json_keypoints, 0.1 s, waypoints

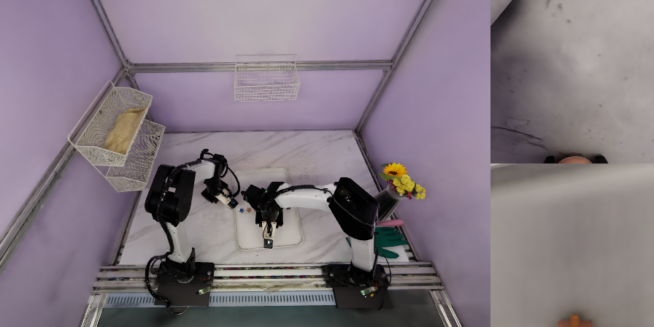R 181 2 18, 0 -1 -100, 7 100 -1, 25. L 297 222 14, -1 1 -100, -80 61 1, 20. Camera -154 78 861, 61 2 -79, 2 -100 -1
{"right": {"points": [181.6, 2.9, 137.6, 179.4, -21.0, 17.9, 182.7, 24.1, 17.3]}, "left": {"points": [298.3, 221.0, 133.5, 281.6, 234.0, 13.8, 313.1, 210.0, 13.3]}}

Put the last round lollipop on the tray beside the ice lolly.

{"right": {"points": [182.4, 0.8, 174.2, 180.6, -22.0, 54.4, 183.9, 22.0, 54.1]}, "left": {"points": [297.0, 219.7, 166.7, 281.8, 231.8, 46.9, 310.9, 209.7, 46.5]}}
